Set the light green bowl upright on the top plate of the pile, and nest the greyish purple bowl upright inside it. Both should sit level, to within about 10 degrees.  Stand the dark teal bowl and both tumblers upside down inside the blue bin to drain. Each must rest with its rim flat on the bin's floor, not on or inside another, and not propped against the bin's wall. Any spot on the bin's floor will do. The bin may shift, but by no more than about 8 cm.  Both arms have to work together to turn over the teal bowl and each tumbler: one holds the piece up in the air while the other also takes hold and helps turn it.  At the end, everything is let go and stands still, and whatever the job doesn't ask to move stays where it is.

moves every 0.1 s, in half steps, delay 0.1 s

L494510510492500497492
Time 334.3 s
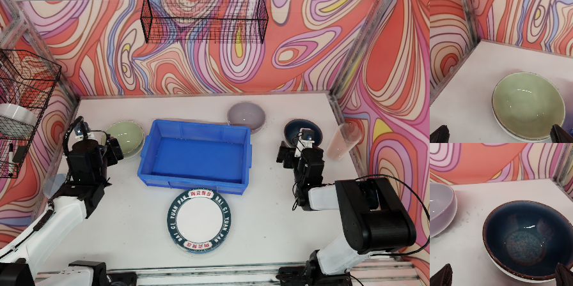C556 R572691380509533594599501490090 L411671365468540586594500535091

L487518519485500492492
L475530536473500486483
L470530548466502481487
L472532549465502479480
L480536541467504478486
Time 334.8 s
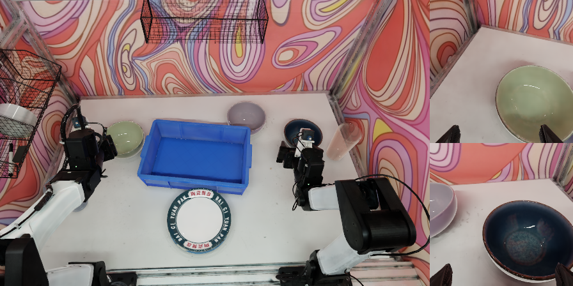C556 R572691380509533594599501490090 L406676371470553579593500536068

L489538528469504482493
L494528514478504486500
L494520512483502488487
L493514512486500489487
L491510518487500491492
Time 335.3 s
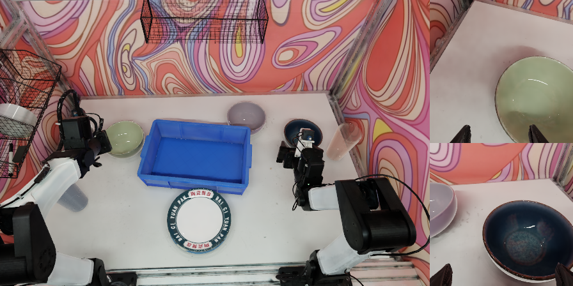C556 R572691380509533594599501490090 L404682376477568569594497535049

L490508516488500493500
L491508513489500492500
L488508512489498492500
L489510514489500492500
L490506511491500495500
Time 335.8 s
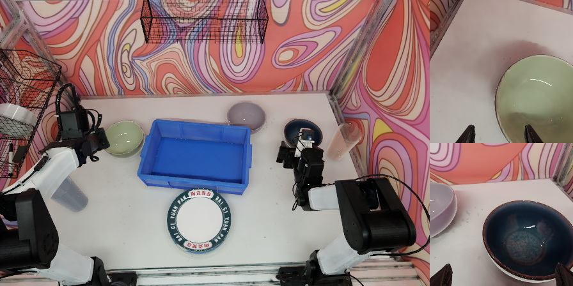C556 R572691380509533594599501490090 L402684379480574564594495535045

L495502507494498496500
L497498504
L497496504
L495496504
L496496506
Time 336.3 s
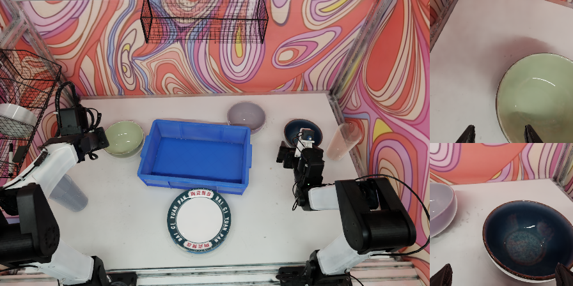C556 R572691380509533594599501490090 L402685379481577561594495535045

L496496506
L497498504
hold
hold
hold
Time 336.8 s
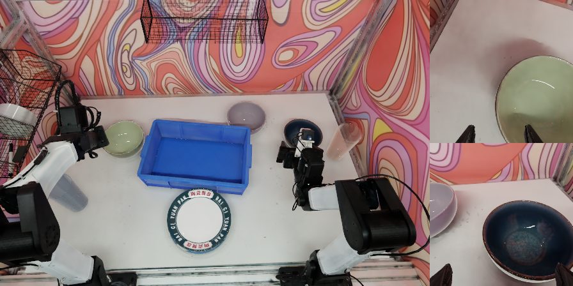C556 R572691380509533594599501490090 L401685380481577561593495535045

L495520509
L494540516
L492564526
L491576533
L494560525
L495552522507502501500
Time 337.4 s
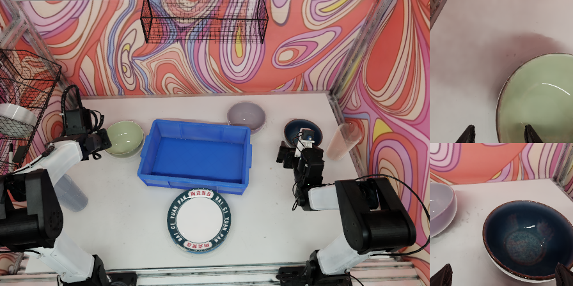C556 R572691380509533594599501490090 L400695383481579559593495536045

L493544523508502503500
L495536522508502503500
L496534515505502502500
L499520507505502502486
L499508503505502502486
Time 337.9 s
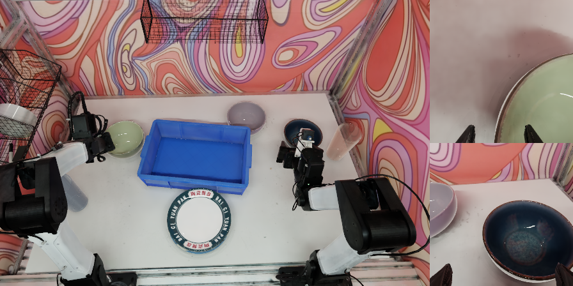C556 R572691380509533594599501490090 L399703386481578560593495537041

L502506499503502501492
L503508496
L502508495
L502510495
L502508495501502502470
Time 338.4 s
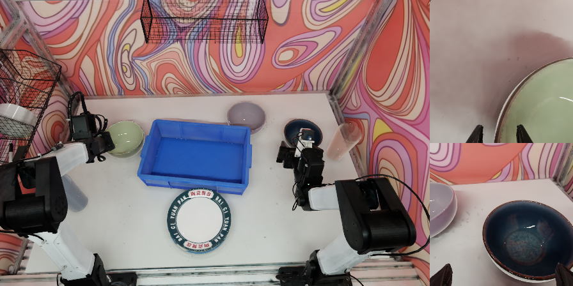C556 R572691380509533594599501490090 L399703387481577561593494537031

L501504497501502502470
L500500500501502502488
L502502499500502500492
L502500499500502500492
L502500499500500500492
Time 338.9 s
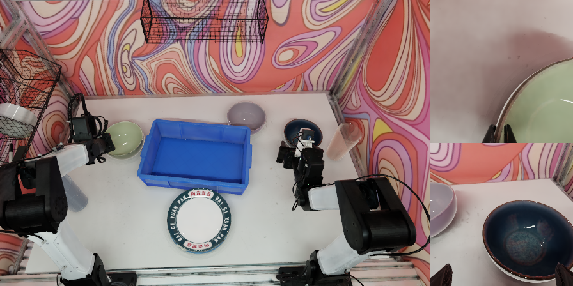C556 R572691380509533594599501490090 L399704387481577561593495536009

L495492503508500503492
L488482508518500505492
L481460525524496508492
L476436543527492509492
L474432548525490510492
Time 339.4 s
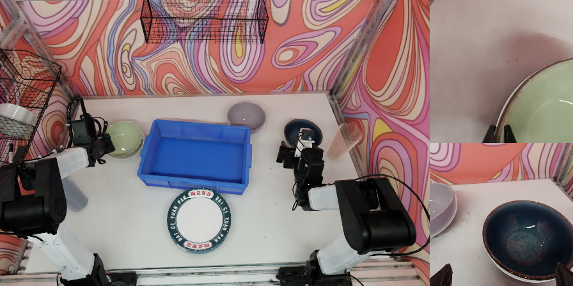C556 R572691380509533594599501490090 L398703387481574565594493535009

L480412565520486508492
L490394585516482506492
L495388587514482502492
L511380579515480499492
L522386560510480497492
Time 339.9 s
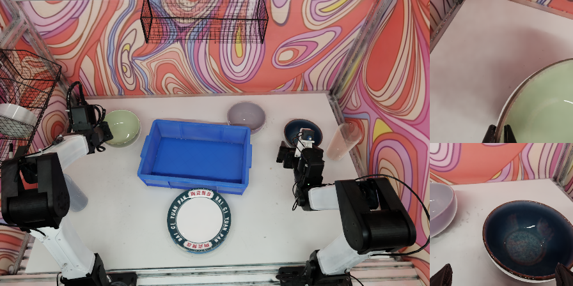C556 R572691380509533594599501490090 L396695396474572565592497540009

L527392551508478498492
L532388543511478499492
L532382534514476502492
L533378526517476503492
L519398522517480503492
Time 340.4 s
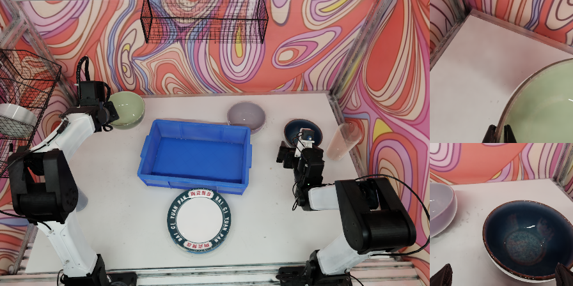C556 R572691380509533594599501490090 L403681404469572562589498546009

L527402505517486503492
L533404491516492501492
L546392480517498503492
L540386490521498501492
L542372476527506500492
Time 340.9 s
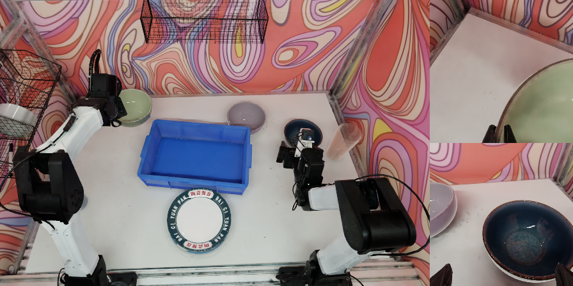C556 R572691380509533594599501490090 L411677402467574559588502547009

L540366463529512500492
L547370446526518499492
L540386463523516498492
L548406461521522497492
L551426453516526497492
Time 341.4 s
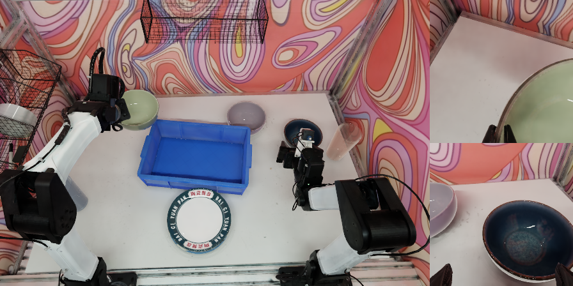C556 R572691380509533594599501490090 L418668393473573563592502538009

L557434439512530497492
L565420438515534495492
L568412438516536492492
L565416438516534492492
R499498503496500500495 L566426435513536494492
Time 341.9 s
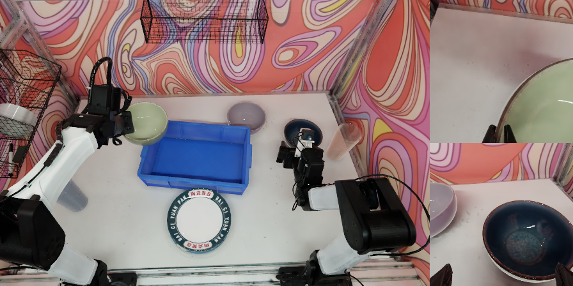C556 R572691380509533594599501490090 L428666380486575564598502519009

R496498506492498497495 L565436433510536493492
R496494511490498498500 L565442433508536494492
R493482519488496497492 L565444431507536492492
R492472524487496495492 L566444429507536492492
R491472522484494494500 L567446428507536492492
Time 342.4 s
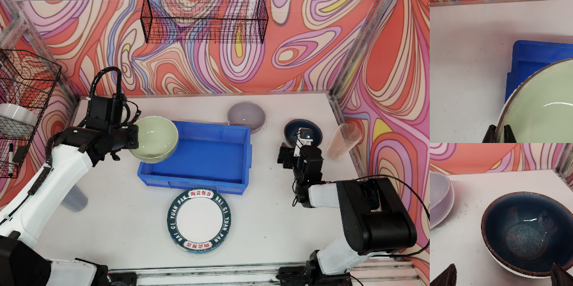C556 R572693381510540591600499490080 L439663366501578563600502497009

R489480519481494493492 L567454428507534492492
R489488514477492493492 L567464428505534491492
R486490513477492493500 L567474428505532491492
R489488510482494495500 L548472448505524491492
R489486510482494495491 L550478452506522490492
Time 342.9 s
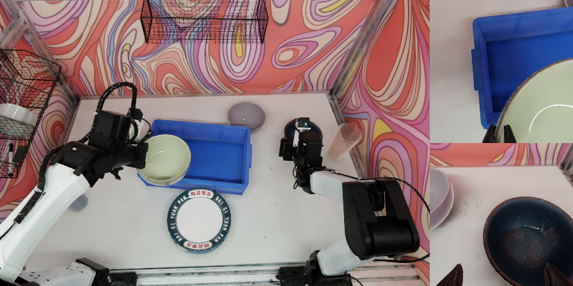C556 R571691385509550586600495492071 L450663351515580558597501475009

R487486511480492496491 L553486453508520489492
R485482516478492495495 L562494444508522489492
R486486511483492497500 L550484461510516489492
R486496509480492494491 L549482472513512485492
R486506507473492495491 L554488474512512483492
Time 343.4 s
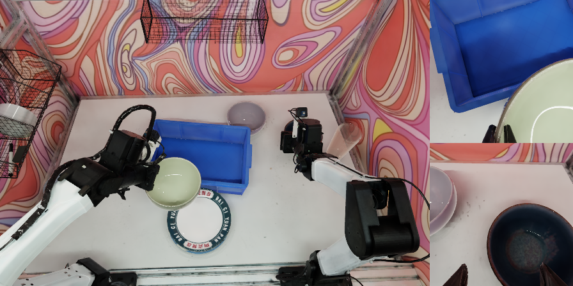C556 R570688388508558581600492496061 L458669340522583551592500461009

R484502512472492493495 L561498466512514483492
R486498511478494495500 L553488477512510483492
R488504503478494495490 L545480487514506482492
R491508500478494495490 L542472495516502481492
R490506503480494496494 L544472494516502481492
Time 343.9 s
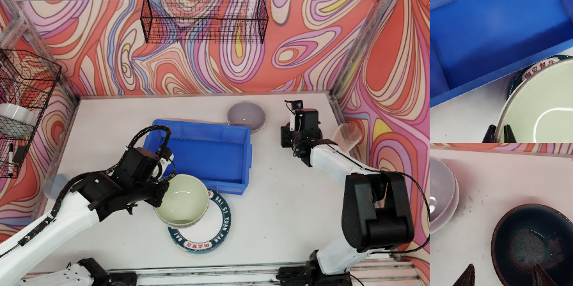C556 R568688390508567574599489499047 L465677331526585546587499451009

R490500503485494496500 L540472496516502481492
R490500503488494497500 L534470501514500482492
R490500503488494497500 L529466506514498482492
R490498503490496498500 L530462508514498482492
R490498503490496498500 L530464508514498482492
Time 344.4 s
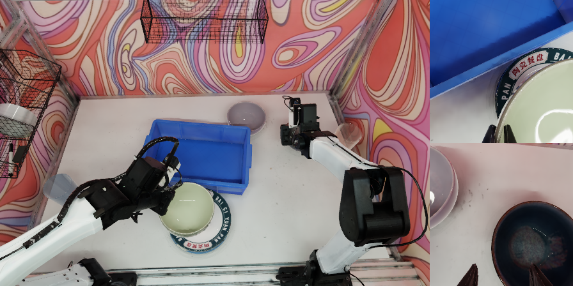C556 R568688391508573568599488502044 L469681327529585544585499447009

R490498503492496497500 L529466506514498482492
R491496504492496497500 L529468504512498483492
R491496504493496499500 L526464508512498483492
R493496503496496500500 L523458511514496482492
R492496502 L520456515514496482492
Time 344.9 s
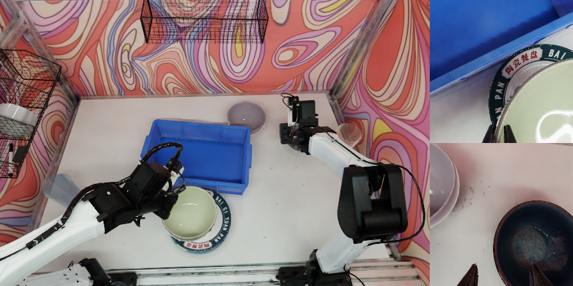C556 R567688391508575566599487503044 L471683326530585544584498446009

R492498502 L520456515514496482492
R495498503 L518454514512496483492
R495496503 L519454513512496483492
R495496503 L517458512511496486492
R496498502 L515466513510498489492
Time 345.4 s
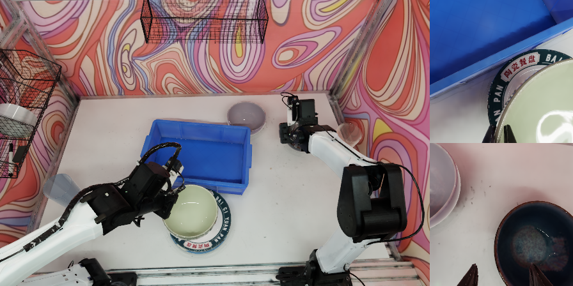C556 R567688392507576565599487504044 L472681326533583546584497446009

L510474511507498492492
L507480510505500496492
L505486506
L504492503
hold
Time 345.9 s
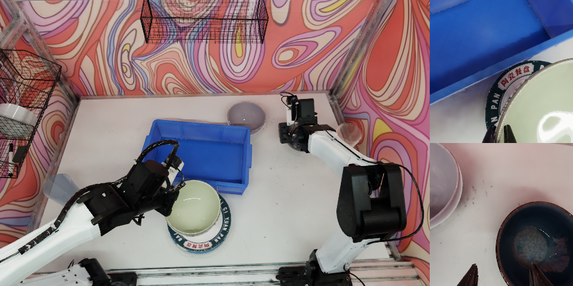C556 R567688392507576565599487504044 L474677328536579549585495447009

hold
hold
R500518509 L506520504498500501492
R499538516 L512538507
R500562527 L516566510497500499492
R500576533 L514596506
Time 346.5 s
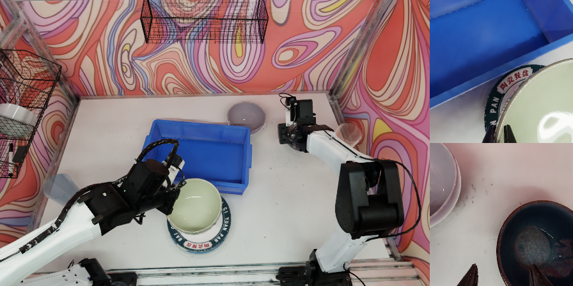C556 R566692393507577564599487505044 L475677329537578551585495447009

R501556526 L506588499494500501492
R503550521 L504572498
R504544518 L507552501
R505542515 L506548504
R506540508 L502554499
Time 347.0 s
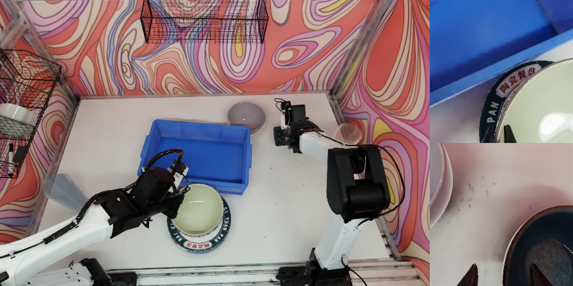C556 R566702398507576564599487505044 L476689330536578550585495447009

R505526502502500499486 L500550496
R505512497502500499486 L499542494
R505510496502500499462 L497536493
R505510493500502500469 L497536493495500503492
R505512493500500500488 L494536492493500503532
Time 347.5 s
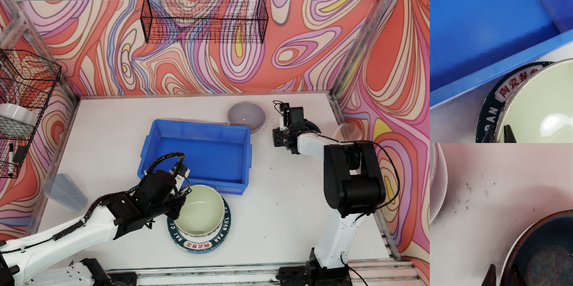C556 R566705400507576565599487505011 L477692331537577551585494447009

R507512492498502501492 L493534490493500503532
R505512491498500501492 L489536487492500506523
R502512490498500501492 L482546480488502512500
R502512490 L478550477487502515500
R502512490 L478550477487502515500
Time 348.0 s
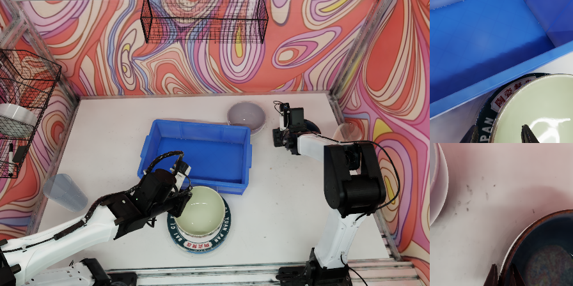C556 R566705400507574567599486505009 L479691332541574553585491447039

R502514490 L479544479488502512500
R502512490494502501492 L484528485491502509500
R499488489495502503492 L487504486495502507500
R496464487494500505492 L490486489
R484438481492500515492 L490470489
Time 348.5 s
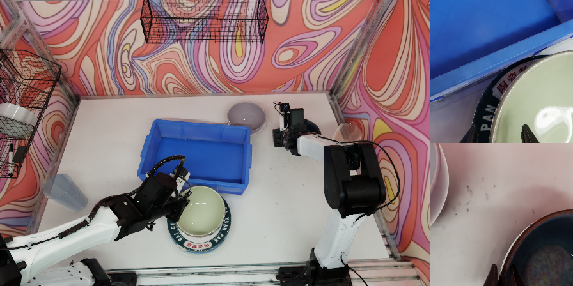C556 R566705400507574567599486506009 L477696329537579548585493447039

R471414476492500524492 L495452494
R462390481497500530492 L497438499505500496500
R448360485502500541491 L499424507502498486505
R438334492508500549492 L497416512498496477505
R452346507516500539491 L499432512497496479510
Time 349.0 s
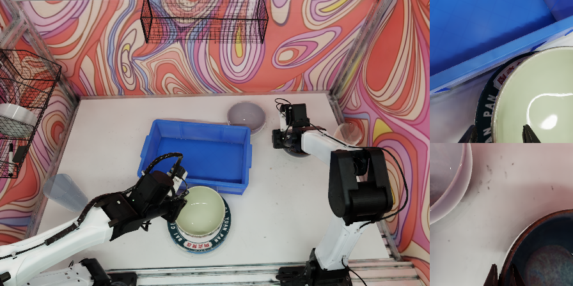C556 R560701392493583555600504507009 L475690328538580547584491447042

R454346511520500537491 L502442519494496474507
R452354507518500538491 L509454523490498469500
R451358504514500538491 L509454527490496465500
R446344504517500541491 L516450532492496460507
R460358508521500530492 L520458524496500469507
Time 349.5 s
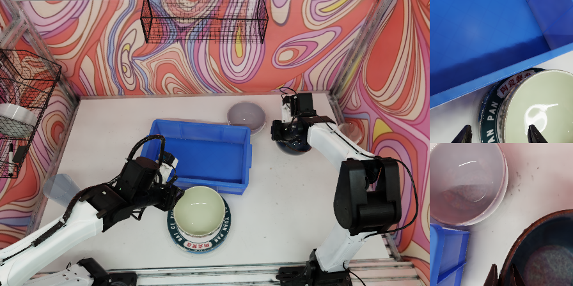C556 R552688389476582552597526504009 L473684332547576545585476453052

R453352505521498534492 L524454531497500466500
R453356503521498534491 L525450534499500465500
R444346498519498540491 L524442546498496459507
R454358502522496532491 L524446537501498466507
R449348500524496535491 L525444539502498463500
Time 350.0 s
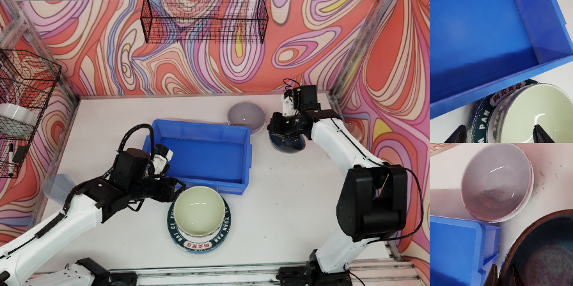C556 R546678387463578551590543501009 L474681336557572540581459458061

R451350499524496535491 L524444537502498463500
R441340493523496542491 L522440547500496458507
R452354497523496533492 L521444539501498466507
R446346493523496538491 L523440542502498462500
R459362498524496531492 L520444533506500471500
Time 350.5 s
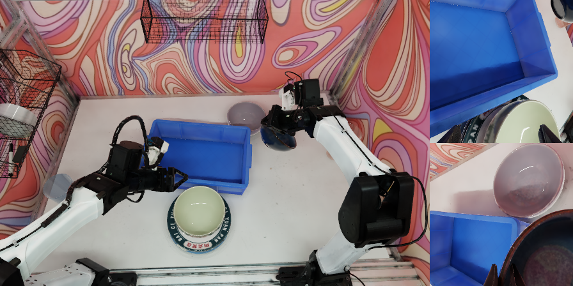C556 R539668385451571550582558499009 L475679340567563539574443465070

R458364496524496531492 L518446533506500471500
R446354493523494538491 L519442540502498463506
R452360497525494533492 L516446537505498469506
R437346493526494541492 L517442545502498463500
R452356497529494533492 L516444534506500471500
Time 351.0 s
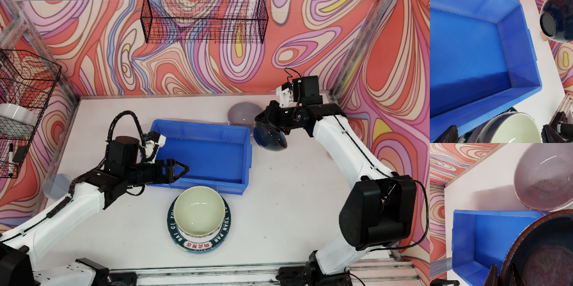C556 R533662383442566548573568495009 L477676345574555538566431470075

R457358498531494532492 L516446532507500472500
R442358499531494541492 L516442539504498467505
R420356499529496551492 L518438551502496457505
R428364497531494545492 L513446545502496463500
R444376494529492537492 L512446534506500471500
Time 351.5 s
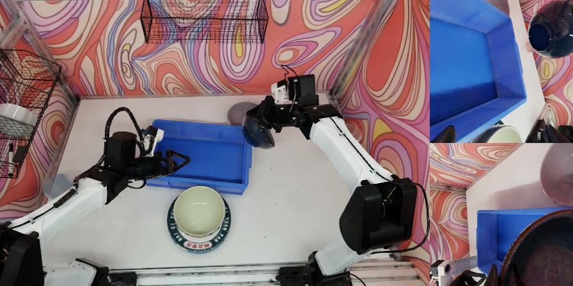C556 R524656383433556549560579493009 L478673350581545539556420477079

R443386501528496540492 L515442535506500466500
R425394505527496547492 L515444546502498457500
R428398503527496542492 L512450543502496462500
R419398503528494544492 L512448548500496458507
R424398512529496546492 L514442549499496452507
